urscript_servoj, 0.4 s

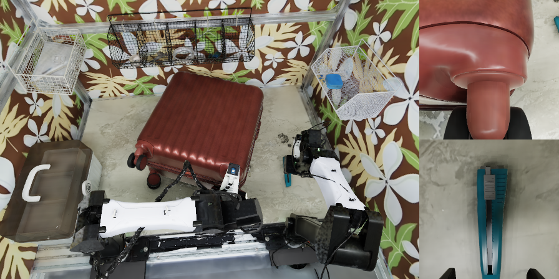R joints -13 67 40 -44 0 -1, 236 -353 81, 30 -6 -95, -21 -98 0, 50. L joints -88 100 85 -52 -40 -58, 128 -87 195, 65 -26 -71, -36 -93 1, 46. Camera -112 -14 888, 53 -3 -85, -7 -100 -2
servoj([-0.2291, 1.1637, 0.7031, -0.7723, 0.0026, -0.0117]) # right
rq_move(115) # right
servoj([-1.5404, 1.7460, 1.4801, -0.9041, -0.7063, -1.0179]) # left
rq_move(125) # left

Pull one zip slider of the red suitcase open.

servoj([-1.5535, 1.7010, 1.4263, -0.8041, -0.5700, -0.7538]) # left
rq_move(250) # left
